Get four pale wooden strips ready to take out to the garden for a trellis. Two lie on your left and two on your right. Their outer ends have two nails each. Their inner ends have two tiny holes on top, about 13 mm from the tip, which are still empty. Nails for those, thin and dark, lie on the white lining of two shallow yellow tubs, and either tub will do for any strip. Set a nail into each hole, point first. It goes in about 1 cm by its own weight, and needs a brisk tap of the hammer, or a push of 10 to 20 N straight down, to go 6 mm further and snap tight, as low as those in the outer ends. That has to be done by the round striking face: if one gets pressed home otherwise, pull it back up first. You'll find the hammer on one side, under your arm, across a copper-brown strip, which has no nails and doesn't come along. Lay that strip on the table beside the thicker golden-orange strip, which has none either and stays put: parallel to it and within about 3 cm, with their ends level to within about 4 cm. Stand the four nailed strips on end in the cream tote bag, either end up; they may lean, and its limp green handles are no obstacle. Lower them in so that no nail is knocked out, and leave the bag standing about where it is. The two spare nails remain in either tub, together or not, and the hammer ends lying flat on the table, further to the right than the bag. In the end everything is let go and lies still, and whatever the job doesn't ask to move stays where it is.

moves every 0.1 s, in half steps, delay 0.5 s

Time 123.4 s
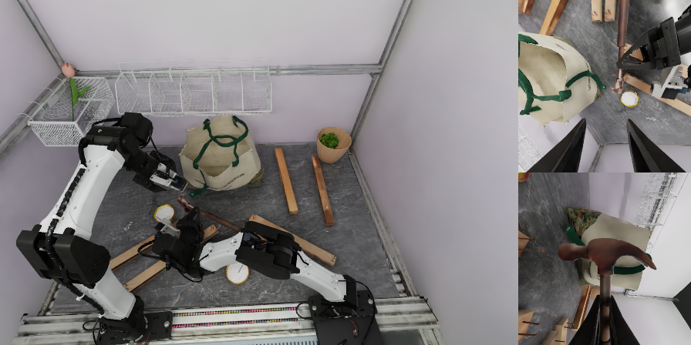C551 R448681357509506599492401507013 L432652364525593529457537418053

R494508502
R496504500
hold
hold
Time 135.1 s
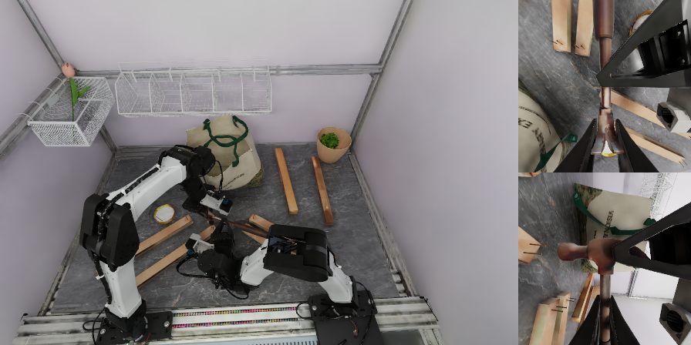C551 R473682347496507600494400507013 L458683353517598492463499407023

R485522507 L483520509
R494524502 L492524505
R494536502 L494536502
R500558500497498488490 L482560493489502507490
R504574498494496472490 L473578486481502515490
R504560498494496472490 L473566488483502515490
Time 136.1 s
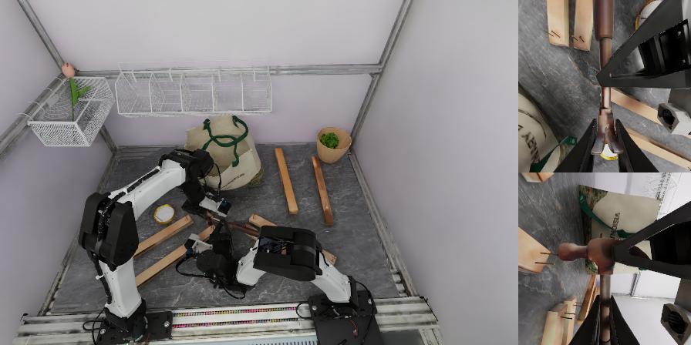C551 R471687349497507600495400507013 L456689354517598494463501407023

R509552493493494457490 L464556473477502520490
R502520494496496474490 L475522486485502513490
R498488494499500490490 L485488491492502505490
R494458496502502504490 L496456498498502498490
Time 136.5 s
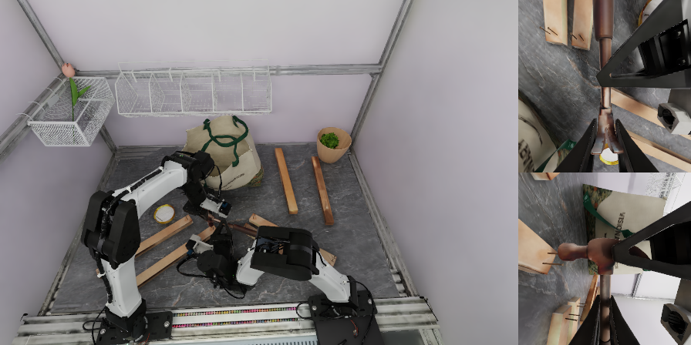C551 R471689349497507600495400507013 L457691355517598493463500407023

R505456484502498504490 L505454486498500498490
R520460475500496502490 L514458473498496500490
R520494475 L514494473
R513524481 L508522478
R507552486497496486490 L487556479489498507490
R511572491496496470490 L474578476483500517490
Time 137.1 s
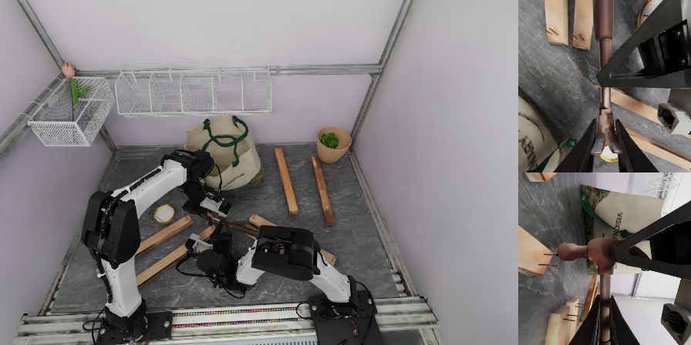C551 R471687349497507600496400507013 L456689355517598493462500407023

R509558493496496472490 L475564478483500517490
R515570491493494457490 L462576467476502526490
R521584489490492441490 L449594456467502536490
R521584489490492441490 L449592456470502534490
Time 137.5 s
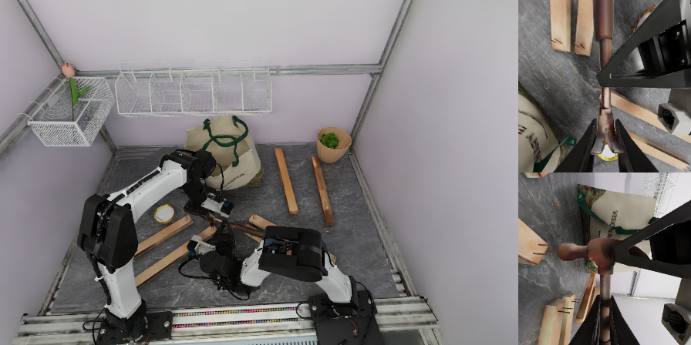C551 R473686347495507600495400507013 L459687352518598494464501407023

R521582489492492443490 L449590456470502534490
R515552491495494458490 L464556469478502527490
R507520492496496474490 L477522482485502517490
R502490494499500490490 L487492489491502509490
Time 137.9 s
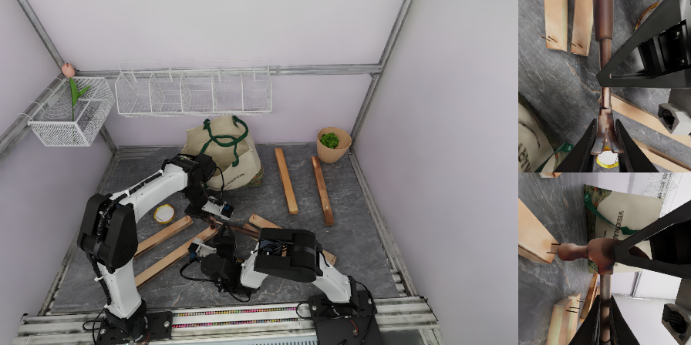C551 R473689347495507600495400507013 L459690352519598494464501407023

R500460496502502506490 L496458496498502502490
R500452496 L496450496
R500450496 L496448496
R500464496 L494464496
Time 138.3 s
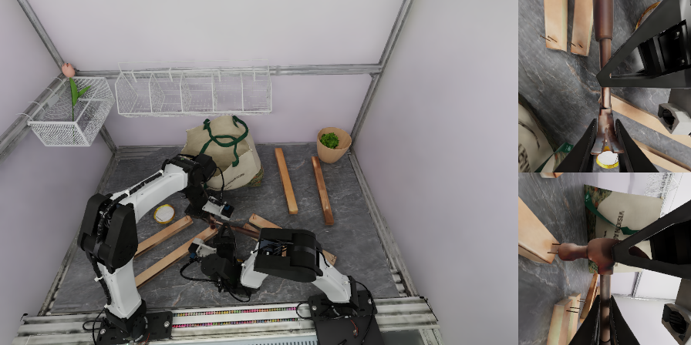C551 R473689347495507600495400507013 L459690352519598494464501407023

R500478496 L494480494
R500488494 L494490496
R500490496 L494492496
R500490496 L494492496
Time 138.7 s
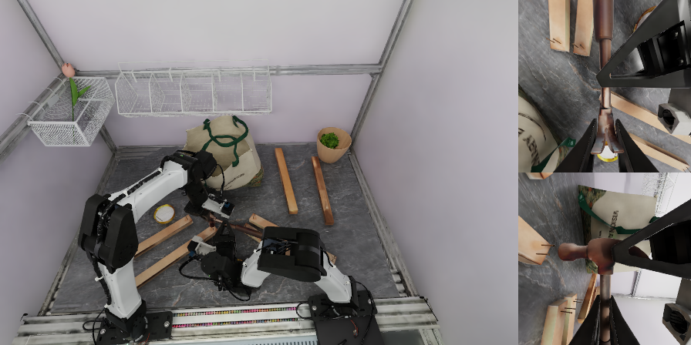C551 R473685347495507600497400506013 L459686352517598494464501407023

R500490496 L494492496
R500490496 L494492496
R500494496 L494494496
R500496496 L494498496
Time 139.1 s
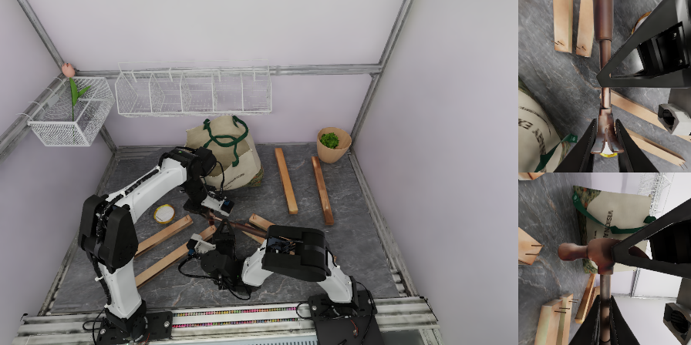C551 R473682347495506600498400506013 L459684352517598494464501407023

L494500496
L494502496
L494502496
L496502496
L496502498
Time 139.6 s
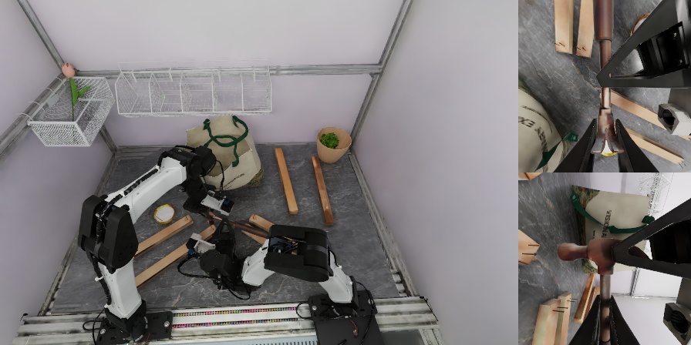C551 R473681347495507600498400506013 L459682352517598494464500407023

L496502498
L496502496
L496502498
L496502498
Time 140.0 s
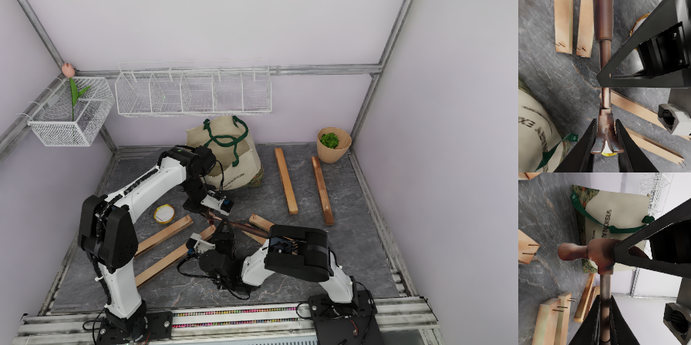C551 R473681347495507600498400506013 L459682352518598493463500407023

L498500498
L498500498
hold
R504500506500492498490 L498500500500490500490
R505500510500482498490 L500502500500480500490
R507502515500472498490 L502502500500470500490
R507504521500466500490 L502504502500464500490
R506504523500462500490 L504504506502460502490
R506504526500460502490 L505504508502458504490
R510504529500456502490 L509502511502454504490
R512504533500452502490 L511502511504452504490
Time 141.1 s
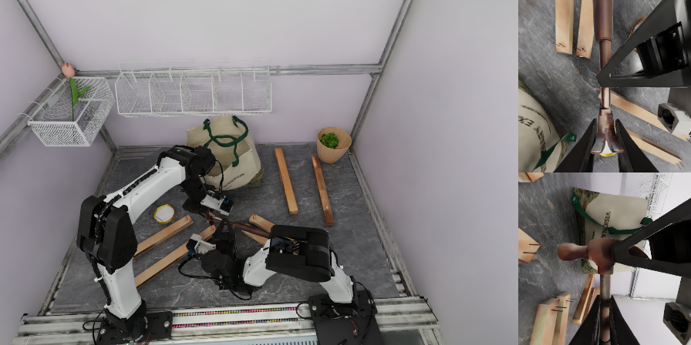C551 R474681346492507599497400506013 L459682351519598493467500406023

R516504535500448502490 L517502513504446506490
R517502537502444502490 L521500514506444506490
R521502540502442504490 L527498516505442508490
R523502542502440504490 L531498516505438508490
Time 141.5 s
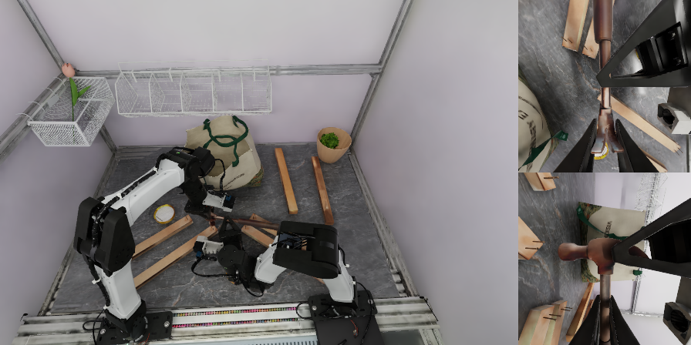C551 R475681349475508597495400507013 L460683351521598495483498402023

R527502540500436504490 L537498515503436508490
R531502538500434504490 L543500515499436508490
R538504535500434504490 L551500514498436506490
R542512531496434504490 L557508512494436506490
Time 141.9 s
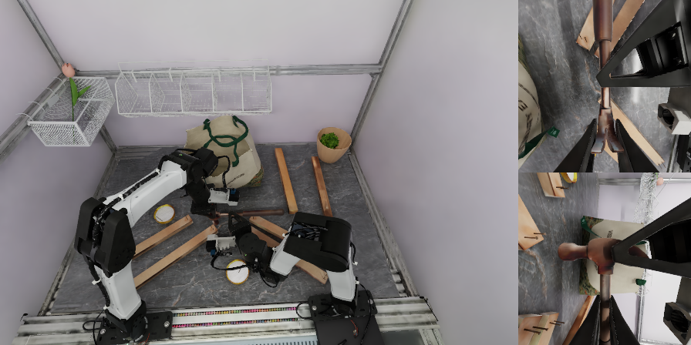C551 R479681353454510588493401507013 L463683352522598499506498400023

R544516525494434502490 L562514508492438503490
R544516523494436502490 L564514506492438503490
R540516523492436503490 L562514506492438503490
R538518523490436503490 L560516506490440505490
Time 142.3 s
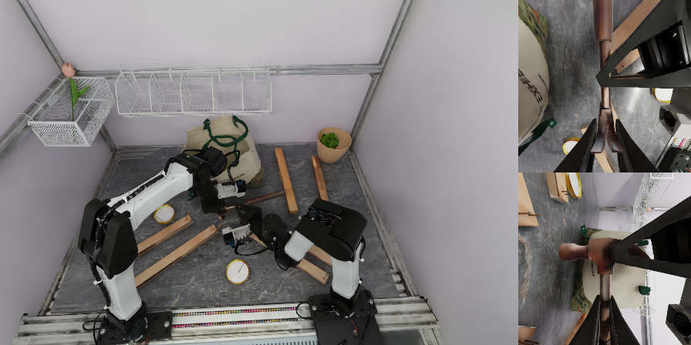C551 R484680361432509572492400505013 L469682356519598509534502406023

R539522517488438503490 L560522504488442505490
R539526511488442501490 L560528498486446503490
R528528498488454499490 L545530489486458503490
R525528494486458499490 L541532485486460503490
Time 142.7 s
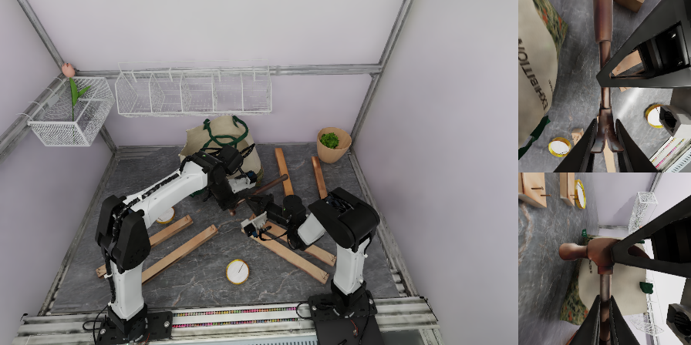C551 R492679368415508553492400502013 L479681359517597515556503417023

R525528492486462499490 L541532485486464503490
R528530496488462499490 L543534491488466503490
R525532494488468499490 L537538489488472501490
R521534489488470499490 L533540486488474501490
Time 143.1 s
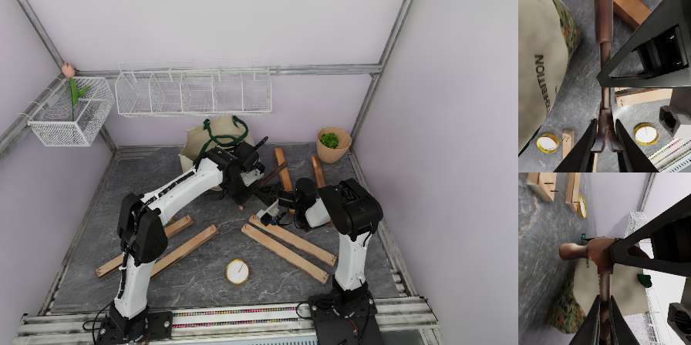C551 R498678375406506534493400499013 L488679364513597520573504432023

R521532487488472499490 L531538484488474501490
R523530492488472499490 L535538486488476501490
R525532492490474499490 L537538489488476501490
R525534492488474501490 L537540487488476503490
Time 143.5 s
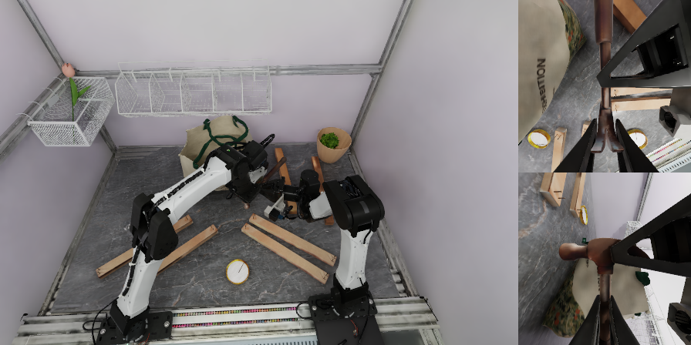C551 R501677377403506523493400499013 L492679365510597520580504440023

R523534488488474501490 L535542484488476503490
R519534485488476501490 L529542482488478503490
R513532483488478501490 L523540480488482501490
R511532483490482501490 L519540479490484503490
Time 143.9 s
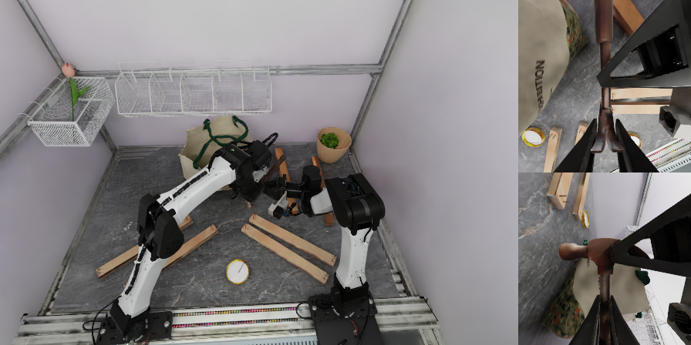C551 R503677378402507517493400499013 L495679365510597520584503445023

R511532483490482501490 L519542481490486503490
R511532483490484501490 L519542481490486503490
R511530483490484501490 L519540481490488503490
R511522483492488501490 L513532483492490501490
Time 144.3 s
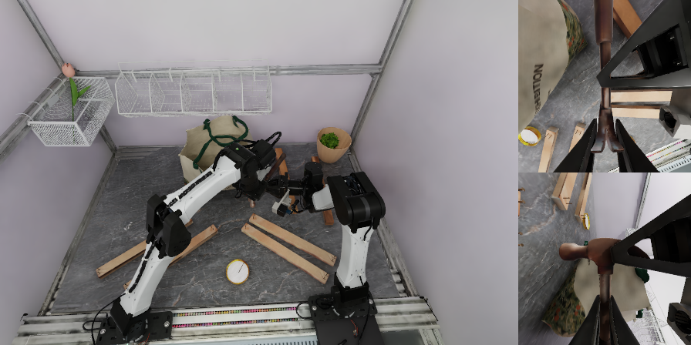C551 R505677379401507513493400499013 L497679366509598520586503449023

R505510484494490502490 L507520486494492502490
R501500488496494502490 L501512490496494502490
R499496492 L498508494
R498496496 L496508496
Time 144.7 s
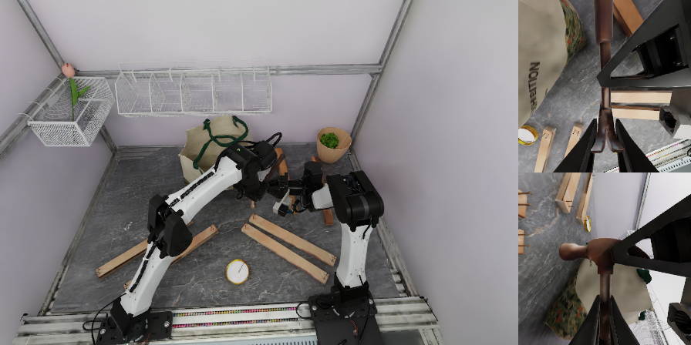C551 R506679379401507510493400500013 L498680366508598519587502451023

R498496496 L496508498
R498496496 L498508498
R498494498 L498506498
R498494498 L498506498
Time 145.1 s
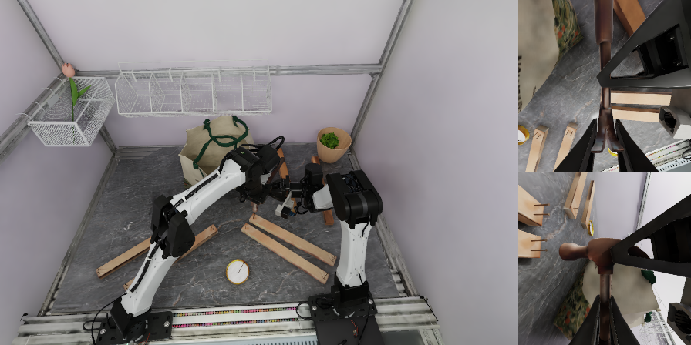C551 R507682378400507507493400502013 L500683364508598517589501454023

R500494498 L498506498
R500494498 L498506498
R500494498 L498504498
R500494498 L498504498
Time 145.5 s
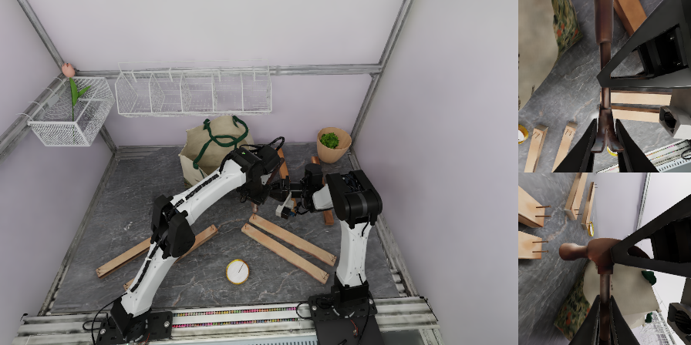C551 R507682377400507506493400503013 L500683364507598517589501455023

R500494500 L498504498
R500494500 L498504498
R500494500 L498504498
R500494500 L498504498
R498506506 L496510504
R495520510 L493516510500500500490
R495520510 L493518510
R497516510 L495514508
R497516510 L495516508
R497524508 L495524508
R501550508494504496490 L488548497492502505490
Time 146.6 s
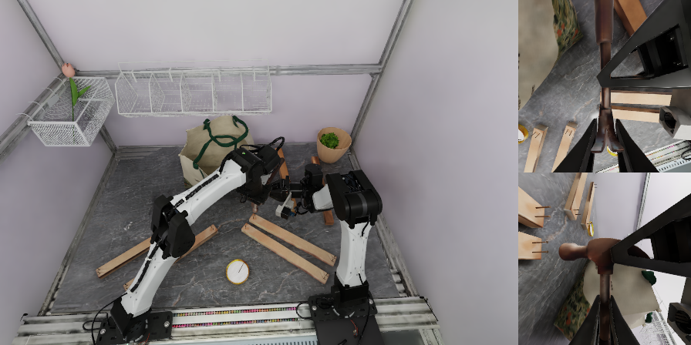C551 R507682377400507506493400503013 L500683364507598517589501455023

R503570508489508491490 L479568486485502513490
R503560508489510491490 L479558486485502513490
R508578507485514487490 L468574474477502520490
R512602503479518482490 L459596461468504528490
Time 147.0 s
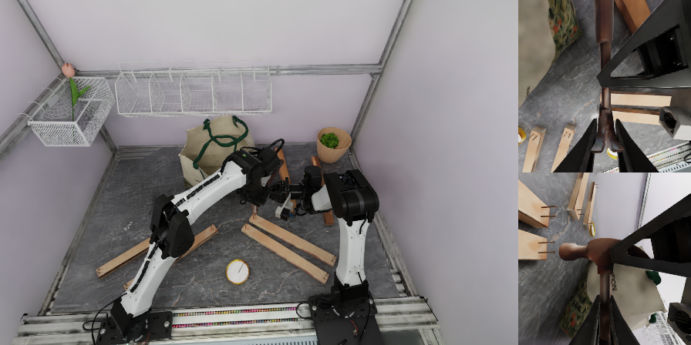C551 R506685377400507506493400503013 L499686364507598517589502455023

R512600503479518482490 L459594461470504528490
R512590503481516483490 L459586461470504526490
R512590503481516483490 L458584463470504526490
R508554507487512487490 L472548476481504517490
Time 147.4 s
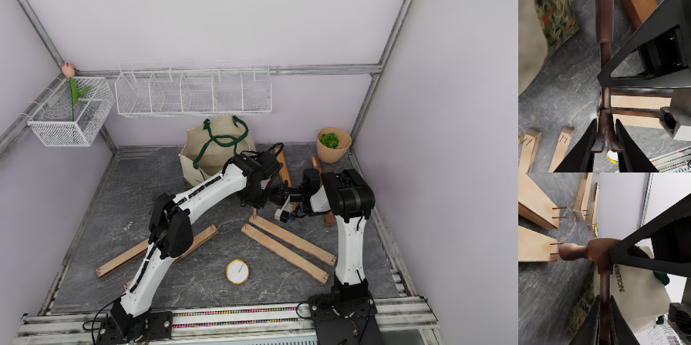C551 R506689377400507505493400505013 L499689364507599516590501456023

R505516508494506494490 L481514489489504511490
R501480508500502498490 L488482499498504504490
R499446508506498502490 L497446510506504496490
R490444495508494503490 L488444495506500496490
R483448483506492500490 L481450481504496498490
R485486483504492500490 L483488481
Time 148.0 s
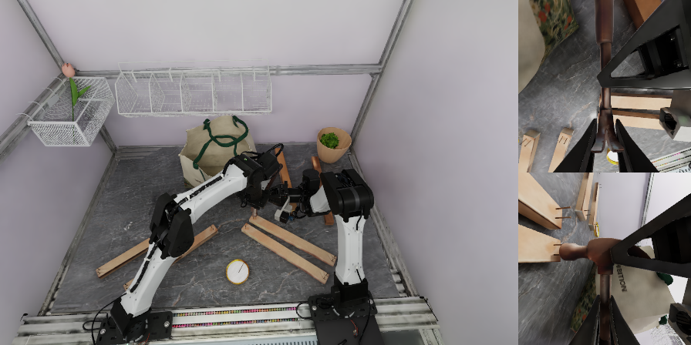C551 R506690377400508506492400506013 L499690364506599515590501456023

R493518487504494500490 L491518487
R504552496498504496490 L489550485494502504490
R512576499491510491490 L486574477483504511490
R512566501491510491490 L484564477483504513490
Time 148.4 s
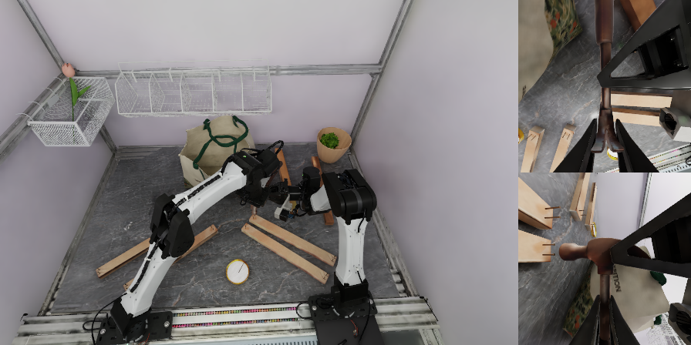C551 R505686377400507505493400505013 L499686364506599516590502456023

R514574503489514487490 L472570470479504521490
R516590503485518483490 L459586459470504528490
R516590503485516483490 L459586459470506528490
R516586501485516483490 L459582459472504526490
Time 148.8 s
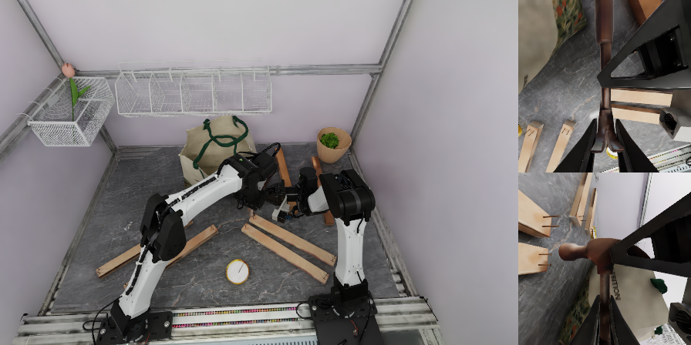C551 R503688375400508502493400505013 L497688361506598517591501459023

R516586501485516483490 L459582459472504526490
R514550505491512489490 L474544474481504519490
R510514507496506494490 L485512489491504511490
R508478507502502498490 L492480497498504504490
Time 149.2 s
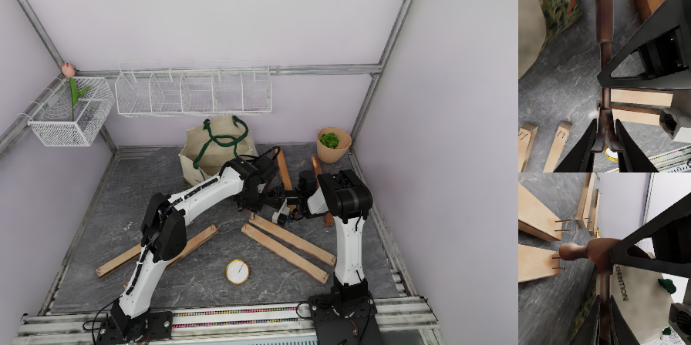C551 R503690374400508503492401507013 L497691360506599515591501459023

R506444506510496503490 L501446508508504497490
R496432494510498503490 L492434495508504499490
R487428481508498503490 L483428481506504498490
R484448473506498502490 L478448472504504498490
R484470469 L480468469
R490490473 L486486473
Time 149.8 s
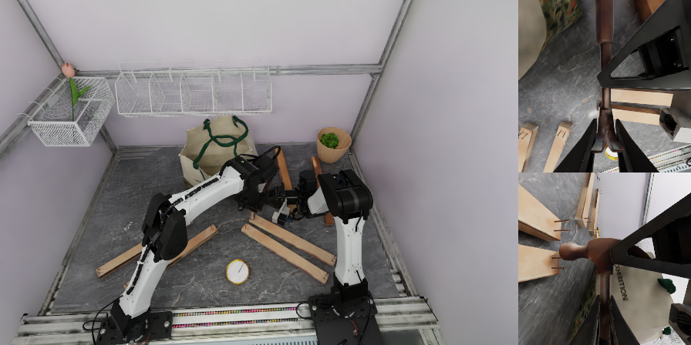C551 R503690374400509503492401507013 L497690360506599515591501459023

R495496482 L491494481500506496490
R495494484 L491492485502506496490
R495492486 L489490485502506496490
R495492486 L489490485502506496490
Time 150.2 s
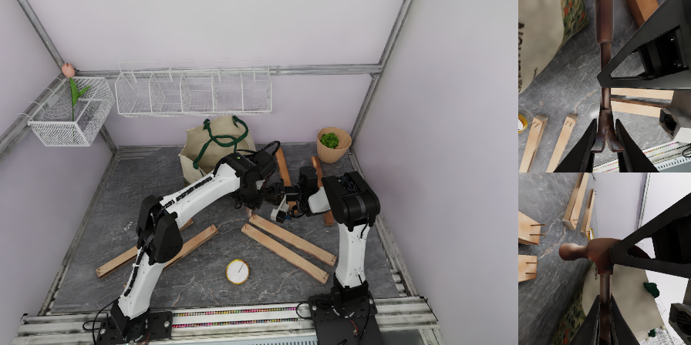C551 R501682372400508503493400504013 L495682358505598518591503459023

R497490490 L493488489502506498490
R500488494 L496486494502506498490
R504486498 L498484498502506498490
R504486498 L498484498502506498490
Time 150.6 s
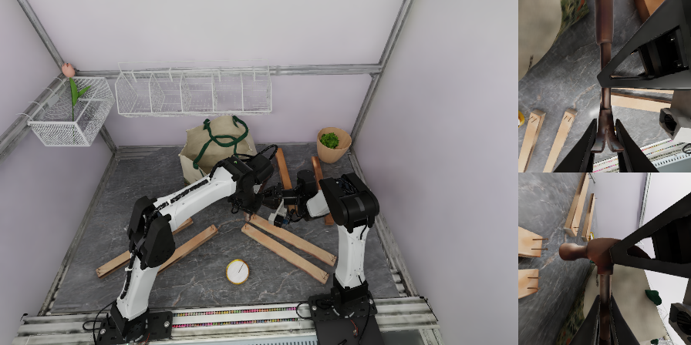C551 R499683369400508502492400505013 L493683355505598517592502460023

R504486498 L498484498502506498490
R504486498 L498484498502506498490
R504486498 L498484500502506498490
R502488500 L498486500502506498490
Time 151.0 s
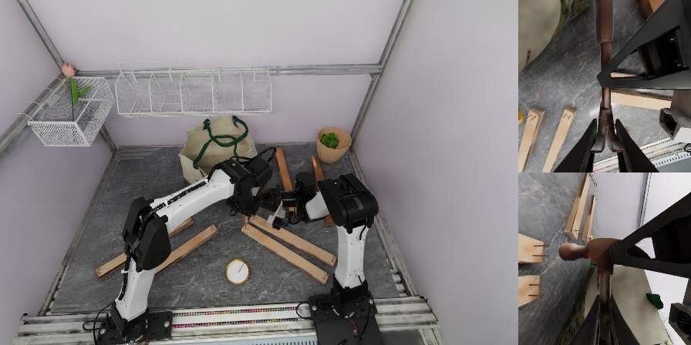C551 R498683367400508502492400505013 L492684353505598517592502460023

R502488500 L498486500502506498490
R502490502 L496486502502504498490
R502492502 L496488502
R502494500 L498490502
R502494500 L498492502
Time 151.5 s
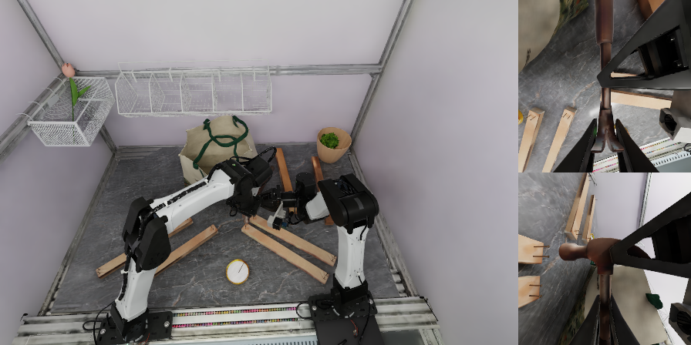C551 R498683367400508502492400505013 L492683353505598517591502460023

R502496500 L498492502
R502496500 L496492502
L496492502
L496492500
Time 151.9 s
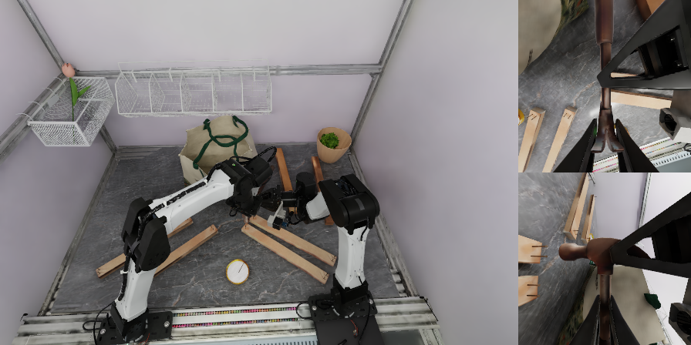C551 R499682367400508503492400504013 L492683353506598518591502459023

L496492500
L496492500
L496494500
L494494500
L494494500
R502512506 L498508506
R505526512502502500490 L501524514
R503526512 L501524514
R501524510 L497522510
R497538508 L495534508
R496548506 L494546506
R498574504490502493490 L482570493487502509490
R500592500483506489490 L471584480479502517490
R500578500485506489490 L471572480479502517490
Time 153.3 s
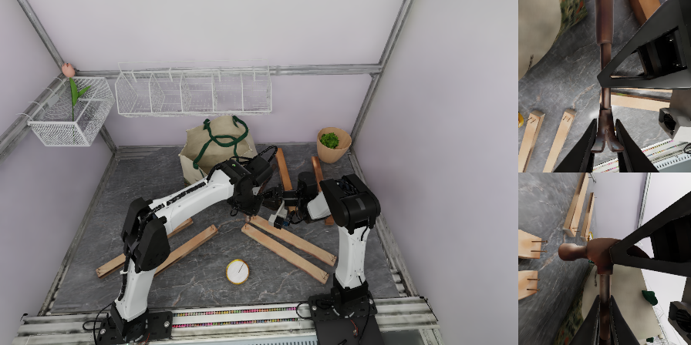C551 R500682368400507504493400503013 L493683354507598519591502459023

R502594496479510484490 L458584467472502526490
R507610492473514480490 L445596454466504534490
R505604492475514482490 L445592454466504532490
R504592494477512484490 L445580456468504530490
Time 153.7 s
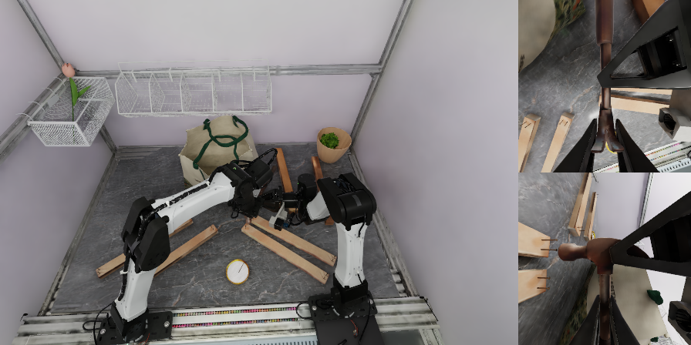C551 R500686368400507503493400503013 L494687354508598519591501459023

R500554498485508489490 L458544471478504523490
R496518502492506495490 L469512486487504515490
R494484504498502500490 L478480496495504508490
R491450507506498504490 L485450507504504502490
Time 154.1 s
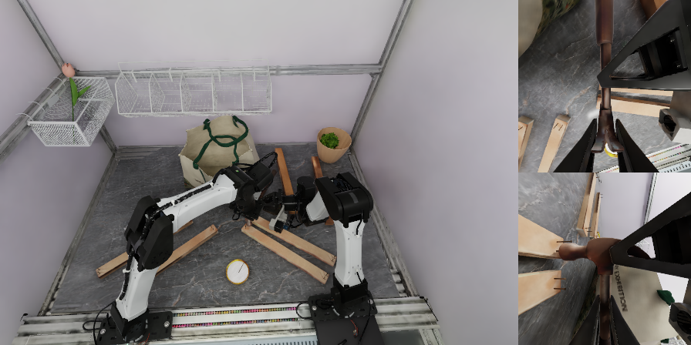C551 R501690368401510504491401506013 L494691354507598517591500459023

R480452493506494504490 L476452492504500502490
R469460480504490504490 L469460478502494502490
R469500480502490502490 L469500478500494502490
R477536484498492500490 L477534484
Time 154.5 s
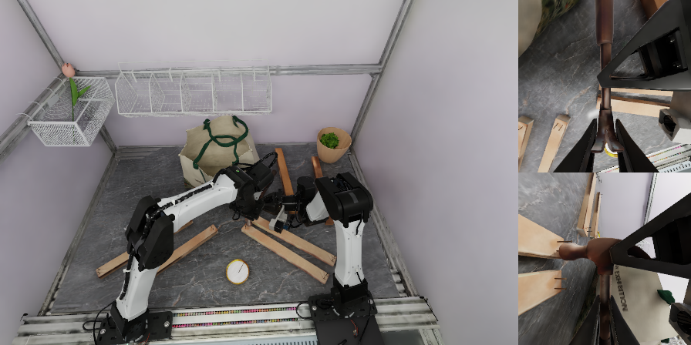C551 R501690368401509504491401506013 L494690354507598517591500459023

R491570491490500495490 L475564480487500509490
R498596494483504489490 L468586472477502518490
R498582494483506489490 L470574472477502518490
R503594490477510484490 L457582459470504526490
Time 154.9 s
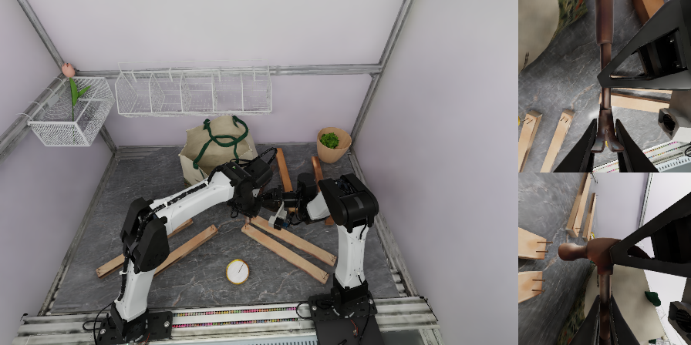C551 R499683367400507502493400502013 L493684353507598520592501461023

R507608488473514480490 L442592448464504534490
R507604490475512480490 L444590448466504534490
R505600488475512480490 L445584450466504532490
R503574492481510485490 L454548465476504524490
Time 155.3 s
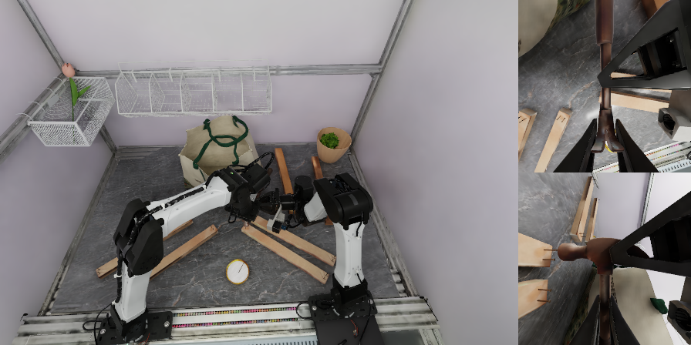C551 R498687365400508500492400503013 L492688351507598519593500463023

R500560494483508487490 L463522477483504519490
R500554494485508489490 L467512482487504517490
R498542496487506491490 L475490488493504512490
R496528498490504493490 L482464499500504506490
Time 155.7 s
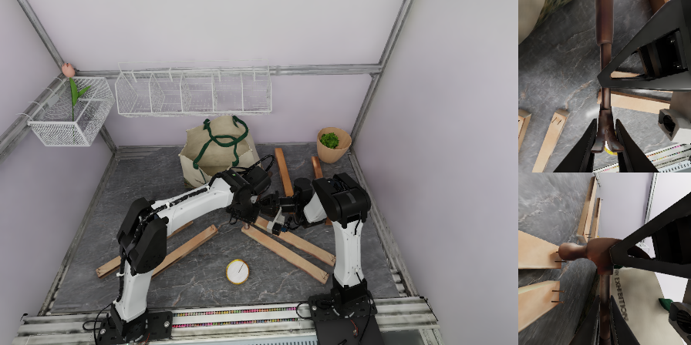C551 R498690365400509501491401505013 L492691351507598517593500463023

R496522500490504493490 L486452503504504502490
R494508500494502496490 L486438503
R494498502498500498490 L486428503
R492488501500500500490 L486436503502504502526
R492486501502498500490 L486452501502504502526
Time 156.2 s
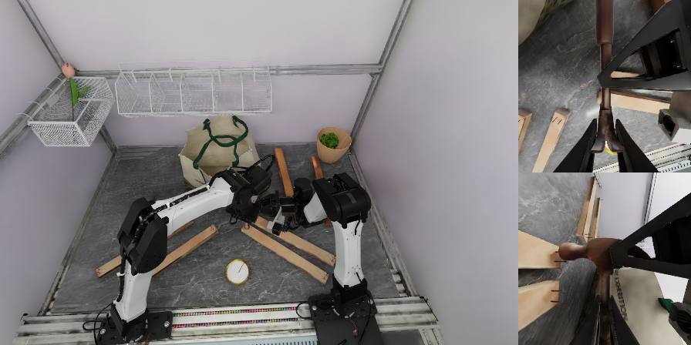C551 R498690365400509501491401505013 L492690351507598517593500463023

R492496499 L481450491506504496523
R486512493494498496490 L488430495517508483500
R485526489488498493490 L488408497528510474500
R483534489487498491490 L494376500537512464500
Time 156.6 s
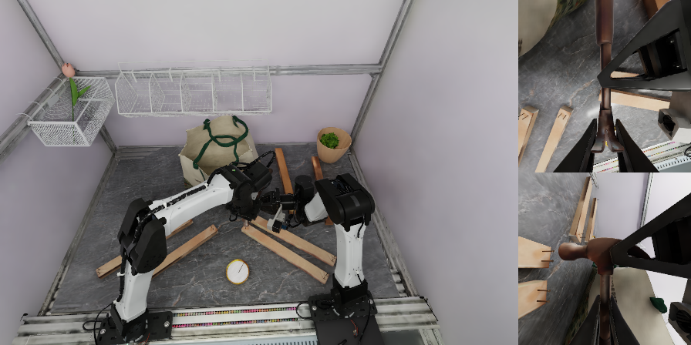C551 R498685365400507500493400504013 L492685351506598518593501463024

R483542491485500491490 L511380517539512465500
R484550497485504489490 L515388519536512466500
R484558497483504489490 L515406519532512470500
R484562497483504489490 L511414515532512472500
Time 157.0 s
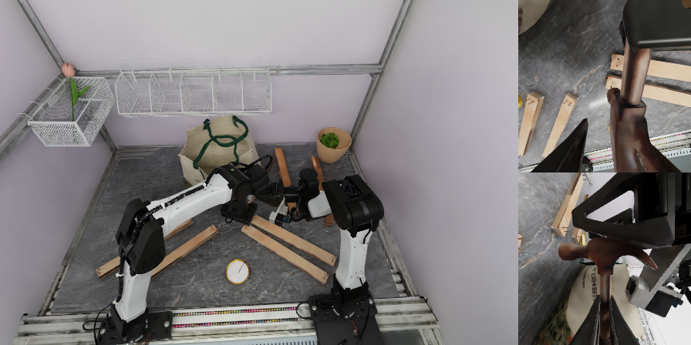C551 R499675367400503501497400497013 L485686345498599511593506465048

R484562497485504489490 L517416519530512472500
R484560497485504489490 L519410521532512472500
R484558497487502491490 L522414524532512472500
R488552497489502491490 L519418521530512474500
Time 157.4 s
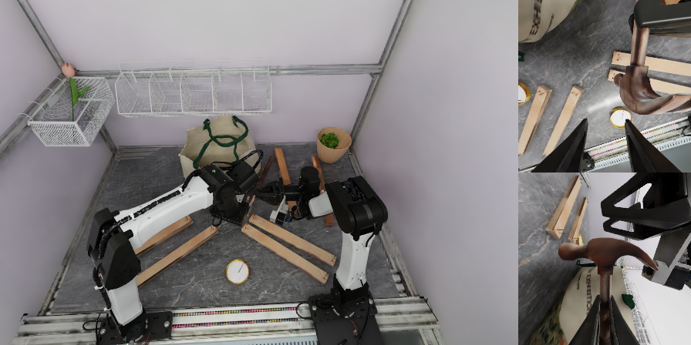C551 R499672366400502499498400496013 L482676342505598518594501465048

R494544500490502493490 L519418521530512474500
R498528500492502495490 L521416521530512474500
R500512498 L519418521532512474500
R500504494 L519418521530512474500
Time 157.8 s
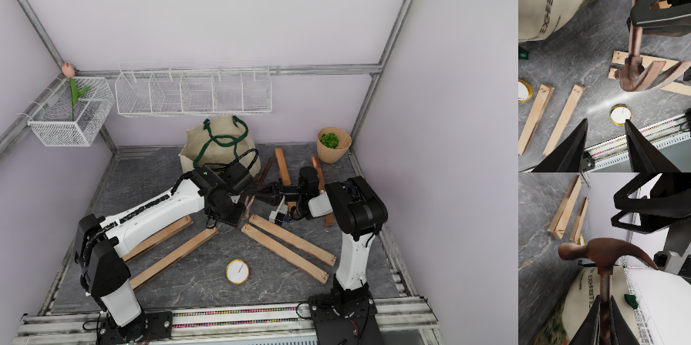C551 R499673366400504500496400498013 L480673340508598521594500465048

R500500494 L521422521530512476500
R500500494 L524426526528514476500
R500500494 L524432526528512478500
R500500494 L524434526527512480500
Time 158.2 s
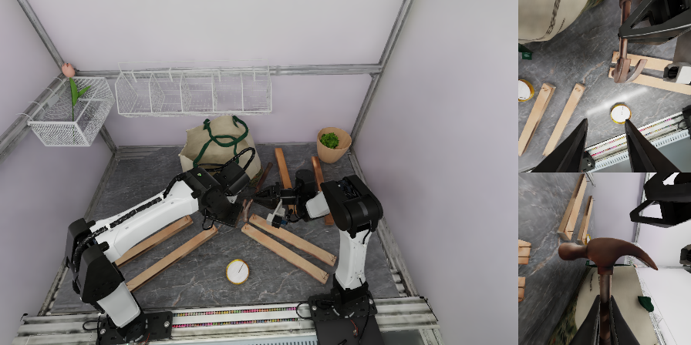C551 R497679366400507501493400503013 L479671339510597523594498465048

R500500494 L524432528526512478500
R500498496 L526430528528512478500
R500498496 L524436526525512480500
L523450522519510485500
